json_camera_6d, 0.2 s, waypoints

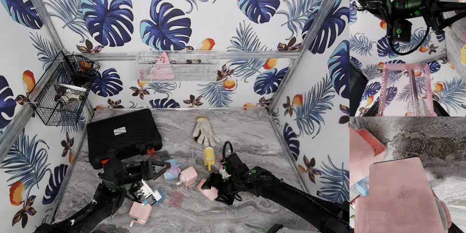R 150 319 778, -54 53 66, 75 66 9, 78. L -30 185 685, 97 -19 13, -5 37 93, 54. Camera 872, 0 -67 -74
{"right": {"position": [0.150, 0.319, 0.778], "rotation": [0.388, -0.538, 0.748, 0.747, 0.659, 0.085], "gripper": 0.078}, "left": {"position": [-0.030, 0.185, 0.685], "rotation": [0.227, 0.908, -0.351, -0.048, 0.371, 0.927], "gripper": 0.054}}

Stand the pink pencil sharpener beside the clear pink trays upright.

{"right": {"position": [0.152, 0.321, 0.776], "rotation": [0.411, -0.503, 0.761, 0.748, 0.663, 0.034], "gripper": 0.037}, "left": {"position": [-0.029, 0.184, 0.685], "rotation": [0.229, 0.908, -0.351, -0.049, 0.370, 0.928], "gripper": 0.013}}
